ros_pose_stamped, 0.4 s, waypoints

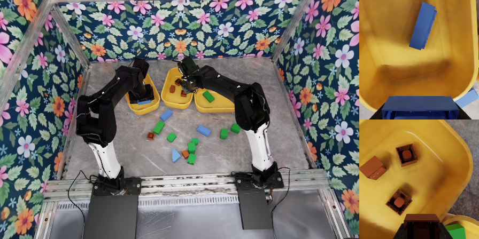R 471 -33 99, 53 8 -85, 42 -89 18, 31. L 389 197 105, 20 -3 -98, 15 -99 6, 63. Camera -156 36 896, 48 -1 -88, -4 -100 -1
right_pose: {position: {x: 0.4713, y: -0.0327, z: 0.0990}, orientation: {x: 0.932, y: 0.235, z: 0.275, w: 0.029}}
right_gripper: {position: 0.0309}
left_pose: {position: {x: 0.3892, y: 0.1970, z: 0.1052}, orientation: {x: 0.992, y: 0.079, z: 0.098, w: 0.022}}
left_gripper: {position: 0.0629}

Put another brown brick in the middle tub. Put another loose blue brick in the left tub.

right_pose: {position: {x: 0.5172, y: 0.0002, z: 0.0787}, orientation: {x: 0.856, y: 0.434, z: 0.281, w: 0.000}}
right_gripper: {position: 0.0000}
left_pose: {position: {x: 0.4097, y: 0.2004, z: 0.0728}, orientation: {x: 0.988, y: 0.147, z: 0.043, w: 0.017}}
left_gripper: {position: 0.0222}
